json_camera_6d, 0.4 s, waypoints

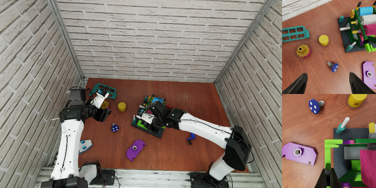R 36 183 821, -49 34 80, 41 -72 56, 9. L -197 80 757, 35 1 94, 84 45 -31, 72. Camera 905, 4 -61 -79
{"right": {"position": [0.036, 0.183, 0.821], "rotation": [-0.767, -0.605, -0.211, 0.412, -0.718, 0.562], "gripper": 0.009}, "left": {"position": [-0.197, 0.080, 0.757], "rotation": [0.421, -0.895, -0.150, 0.838, 0.447, -0.313], "gripper": 0.072}}

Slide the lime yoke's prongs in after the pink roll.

{"right": {"position": [0.039, 0.179, 0.829], "rotation": [-0.778, -0.593, -0.206, 0.399, -0.720, 0.568], "gripper": 0.000}, "left": {"position": [-0.197, 0.080, 0.757], "rotation": [0.420, -0.895, -0.149, 0.838, 0.446, -0.314], "gripper": 0.072}}
